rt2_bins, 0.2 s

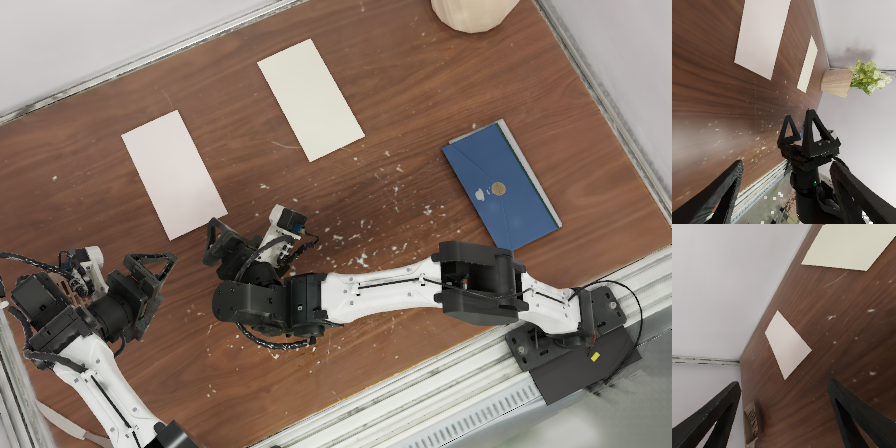R 352 131 119, 90 1 -44, -36 -55 -75, 91. L 318 261 178, 33 -75 -58, 26 -51 82, 91. Camera -50 149 1398, 26 -13 -96, -43 -90 0

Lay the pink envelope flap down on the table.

0 128 128 128 128 128 128 0 128 128 129 128 128 128 1
